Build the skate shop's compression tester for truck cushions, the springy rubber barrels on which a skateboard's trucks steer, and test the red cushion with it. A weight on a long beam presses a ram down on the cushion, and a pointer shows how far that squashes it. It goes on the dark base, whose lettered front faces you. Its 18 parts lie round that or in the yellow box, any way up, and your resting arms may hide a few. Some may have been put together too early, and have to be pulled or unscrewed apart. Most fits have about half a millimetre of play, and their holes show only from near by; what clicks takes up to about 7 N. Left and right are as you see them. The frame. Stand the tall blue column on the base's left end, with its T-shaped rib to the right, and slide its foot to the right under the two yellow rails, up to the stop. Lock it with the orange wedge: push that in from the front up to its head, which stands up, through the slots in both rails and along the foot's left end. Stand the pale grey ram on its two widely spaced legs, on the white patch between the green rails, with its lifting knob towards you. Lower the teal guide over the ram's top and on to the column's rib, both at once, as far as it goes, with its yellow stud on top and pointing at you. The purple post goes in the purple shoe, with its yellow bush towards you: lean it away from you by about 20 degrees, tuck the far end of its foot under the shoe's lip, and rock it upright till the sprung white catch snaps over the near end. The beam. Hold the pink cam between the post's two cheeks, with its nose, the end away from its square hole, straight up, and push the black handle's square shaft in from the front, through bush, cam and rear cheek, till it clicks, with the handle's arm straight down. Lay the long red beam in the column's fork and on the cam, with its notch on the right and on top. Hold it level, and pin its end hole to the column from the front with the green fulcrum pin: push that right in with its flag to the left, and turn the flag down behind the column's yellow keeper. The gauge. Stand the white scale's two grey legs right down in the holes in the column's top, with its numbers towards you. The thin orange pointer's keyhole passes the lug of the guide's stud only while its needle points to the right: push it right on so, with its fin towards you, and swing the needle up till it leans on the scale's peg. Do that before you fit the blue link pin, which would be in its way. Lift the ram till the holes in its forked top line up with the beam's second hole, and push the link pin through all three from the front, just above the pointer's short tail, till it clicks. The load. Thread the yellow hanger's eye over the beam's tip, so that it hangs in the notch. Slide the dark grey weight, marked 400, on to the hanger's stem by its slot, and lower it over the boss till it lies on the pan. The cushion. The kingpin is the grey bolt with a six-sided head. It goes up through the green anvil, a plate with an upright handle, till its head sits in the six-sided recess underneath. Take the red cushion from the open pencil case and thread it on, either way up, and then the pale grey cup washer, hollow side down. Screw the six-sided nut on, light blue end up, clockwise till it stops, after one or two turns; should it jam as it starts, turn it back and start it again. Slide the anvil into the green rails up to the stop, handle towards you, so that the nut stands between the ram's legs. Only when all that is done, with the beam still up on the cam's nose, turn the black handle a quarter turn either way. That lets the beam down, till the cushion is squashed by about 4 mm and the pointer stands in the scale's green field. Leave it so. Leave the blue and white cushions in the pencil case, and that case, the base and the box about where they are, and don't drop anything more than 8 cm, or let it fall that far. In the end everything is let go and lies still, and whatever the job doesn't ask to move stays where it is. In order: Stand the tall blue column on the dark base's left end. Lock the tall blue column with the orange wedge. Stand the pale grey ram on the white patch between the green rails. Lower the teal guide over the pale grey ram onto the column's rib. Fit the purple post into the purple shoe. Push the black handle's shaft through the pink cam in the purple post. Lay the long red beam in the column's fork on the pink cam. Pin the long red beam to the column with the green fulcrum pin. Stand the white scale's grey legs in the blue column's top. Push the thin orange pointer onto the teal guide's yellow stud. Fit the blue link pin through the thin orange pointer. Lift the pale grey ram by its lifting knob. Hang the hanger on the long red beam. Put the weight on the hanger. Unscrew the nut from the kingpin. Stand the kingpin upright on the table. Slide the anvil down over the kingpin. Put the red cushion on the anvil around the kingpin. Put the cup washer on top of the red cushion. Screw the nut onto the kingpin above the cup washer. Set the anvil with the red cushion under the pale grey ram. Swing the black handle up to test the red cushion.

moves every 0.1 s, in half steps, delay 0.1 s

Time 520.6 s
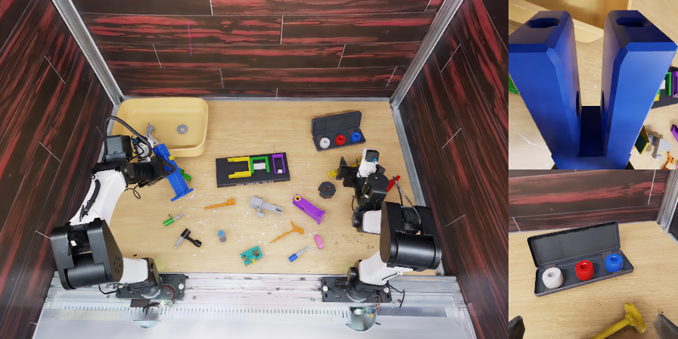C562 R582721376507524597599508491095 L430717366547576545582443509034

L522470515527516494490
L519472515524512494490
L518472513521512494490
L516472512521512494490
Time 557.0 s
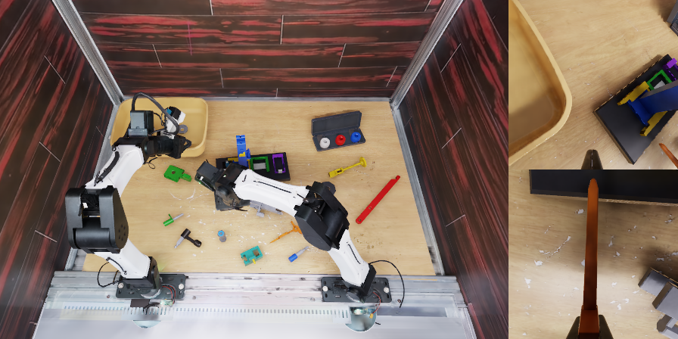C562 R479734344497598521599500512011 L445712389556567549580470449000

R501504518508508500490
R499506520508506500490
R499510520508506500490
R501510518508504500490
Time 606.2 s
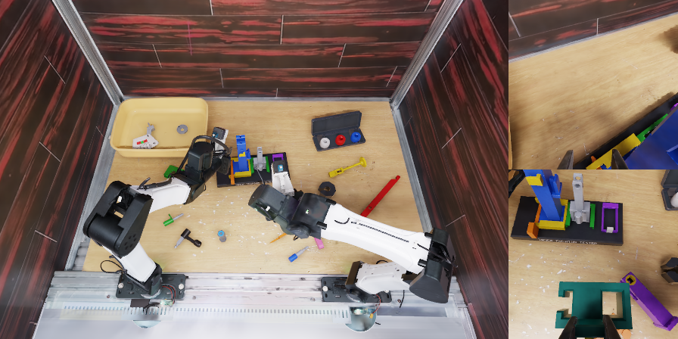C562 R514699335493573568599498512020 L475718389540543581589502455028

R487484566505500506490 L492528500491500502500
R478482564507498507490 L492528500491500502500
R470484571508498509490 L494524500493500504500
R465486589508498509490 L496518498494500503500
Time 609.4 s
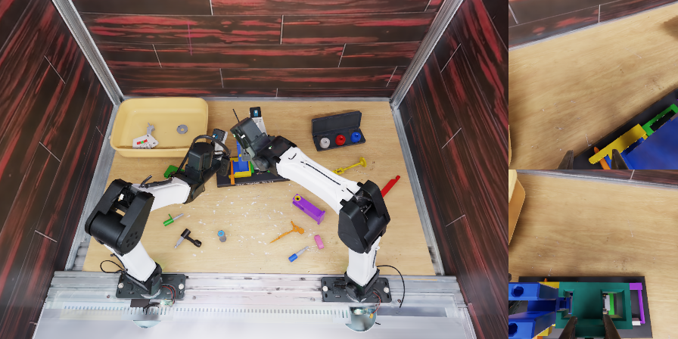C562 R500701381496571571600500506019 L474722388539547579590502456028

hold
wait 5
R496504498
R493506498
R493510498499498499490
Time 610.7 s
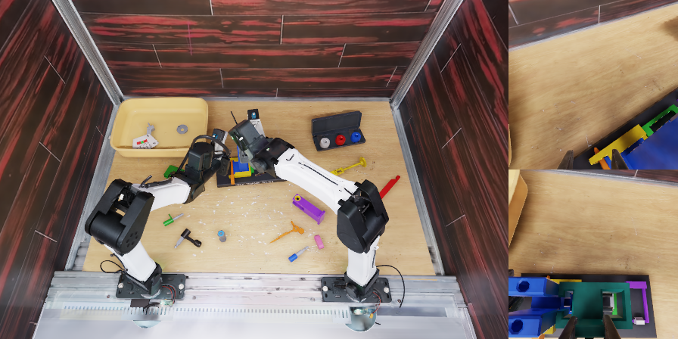C562 R498703381495571570600499508019 L474722388539547579590502456028

hold
hold
hold
hold
hold
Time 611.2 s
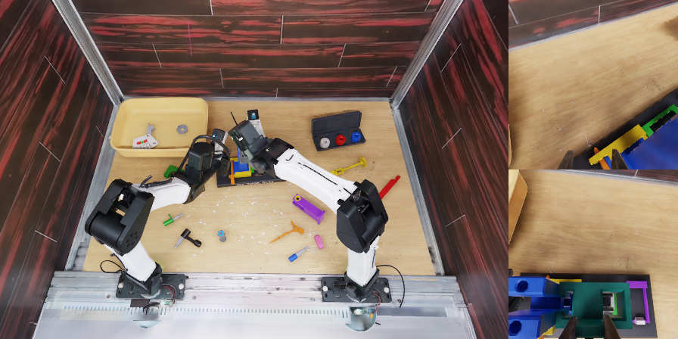C562 R498703381495571570600499508019 L474722388539547579590502456028

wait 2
R499498501
R499500501
R500502500
R500504500
R500506500
R500508500
R501508501
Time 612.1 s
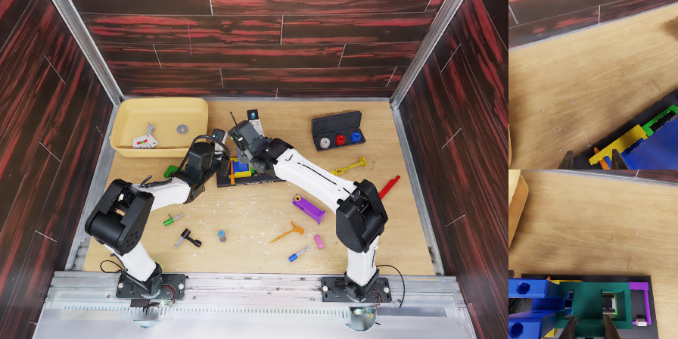C562 R498703381495571570600500508020 L474722388539547579590502456028

R501508499
R501508499
R501508499
R501508499
R501508499
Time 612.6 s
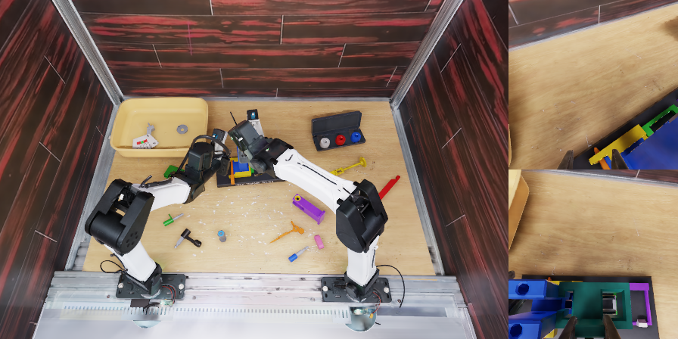C562 R498704381495571571600500508020 L474722388539547579590502456028

R501506499
hold
hold
hold
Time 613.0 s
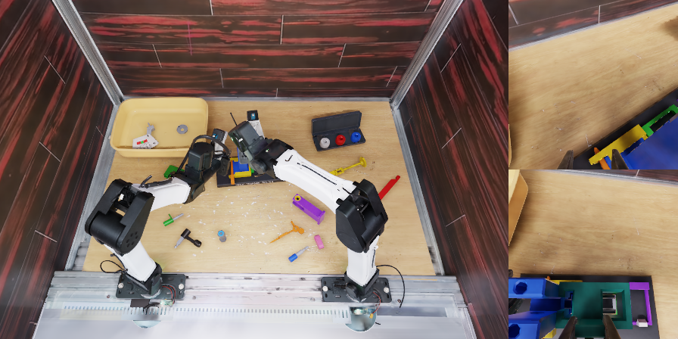C562 R498704381495571570600499508020 L474722388539547579590502456028

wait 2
R500504500
R500504500
R500506500
R500504500
R500504500
R500502500501500499490
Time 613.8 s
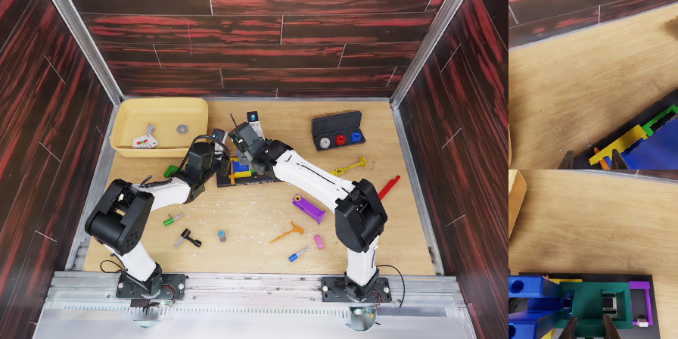C562 R498706381495571570600499508020 L474722388539547579590502456028

hold
hold
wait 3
R500504500501500499508
R500508500
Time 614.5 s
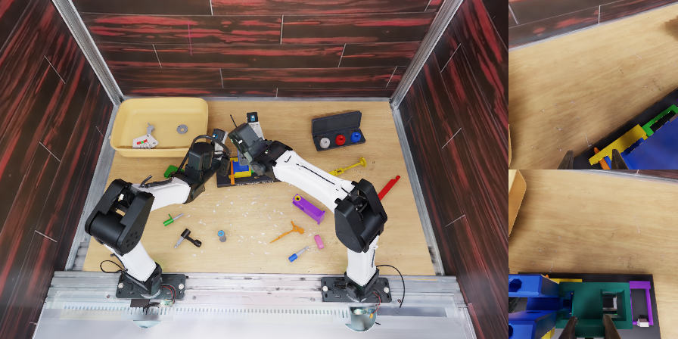C562 R498706381495571570600499508020 L474722388539547579590502456028

R500512500
R500510503
R500512503
R501512501
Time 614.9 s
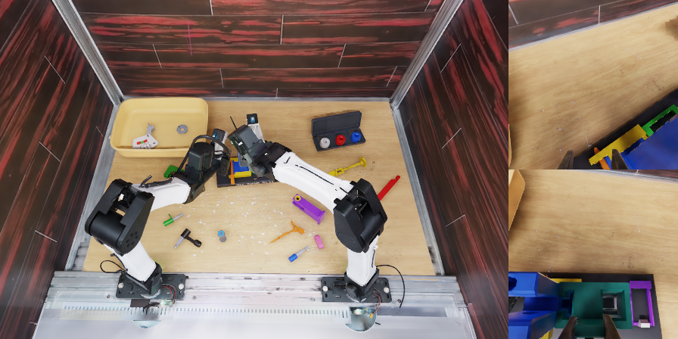C562 R498708381496571571600499508020 L474722388539547579590502456028

R501516501
R500516500
R500516500
R500518500
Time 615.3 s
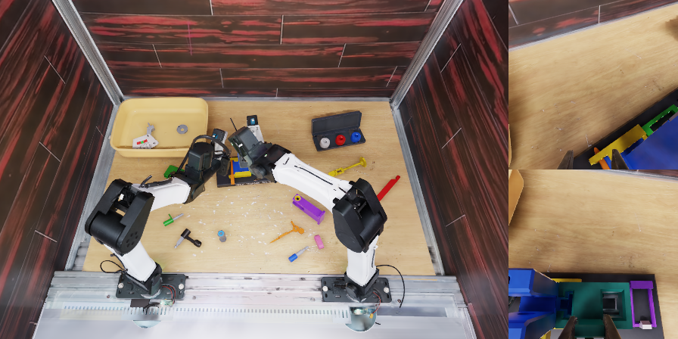C562 R498709381496570571600498508020 L474722388539547579590502456028

R501514501
R501510501
R501508501
R501506501
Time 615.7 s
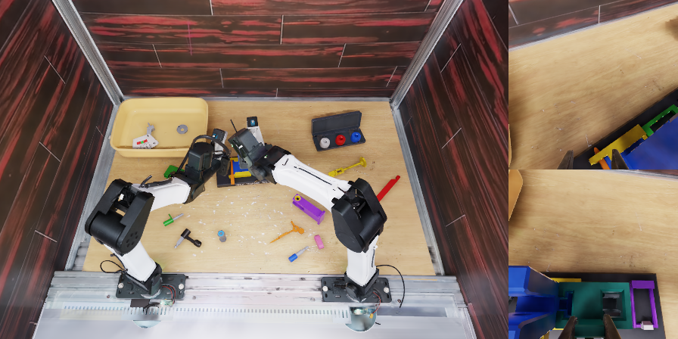C562 R498710381496570571600498508020 L474722388539547579590502456028

R501506501
R501506501
R501506501
R501506501
R500506500
R500504500
R499504499
R499504499
R499504499
R499504499
R499504499
R499504499
R499504499
R499504499
hold
R500500500
R501500501
R501498501501500499515
R500498500501500499515
R500496500501500499509
R503486503
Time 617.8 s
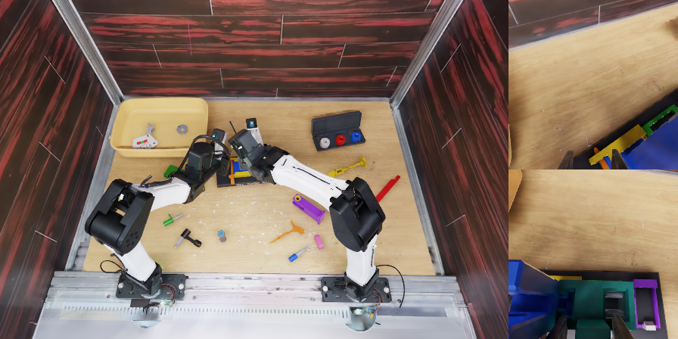C562 R497712381495571570600498509034 L474722388539547579590502456028

R504486502
R503486500
R501486501
R501488501
R504488502
R504488502
R501488501
R501488501
R501488501
R503488503
R501488501
R501488501
R501488501
R501490501
R500490500
R500490500
R499492501
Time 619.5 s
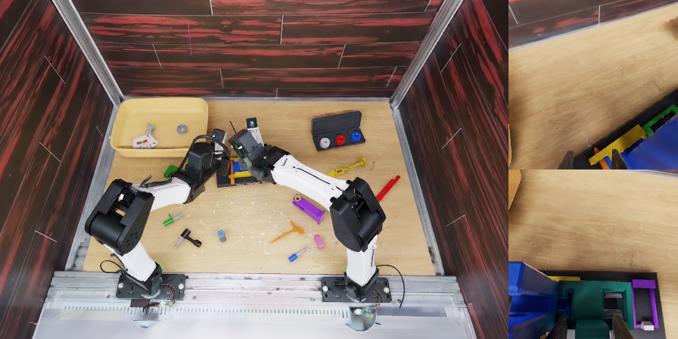C562 R498712381496571571600497509034 L474722388539547579590502456028

hold
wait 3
R502484482
R503466465
R519464447492496497500
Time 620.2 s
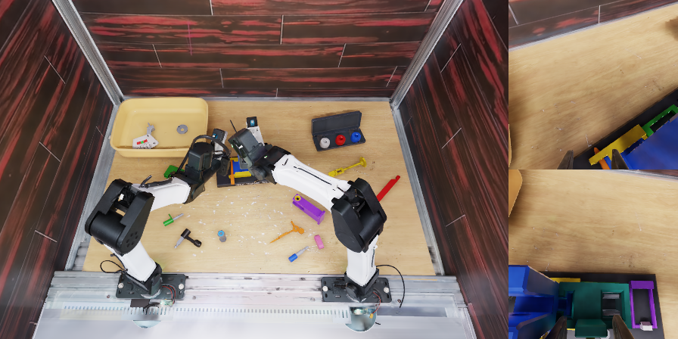C562 R498710380496570571600498508034 L474722388539547579590502456028

R530474435481490491500
R544500432467486484513
R550526430456480478513
R551540431449474477507
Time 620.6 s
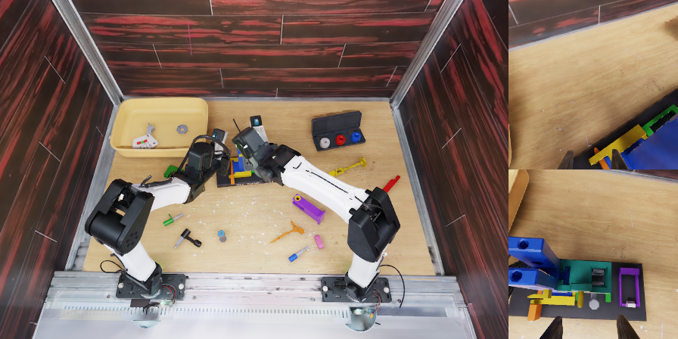C562 R501702373494573568599496512043 L474722388539547579590502456028

R558544433446472474500
R556542434444470475500
R552540433444468475500
R551544434443468476500
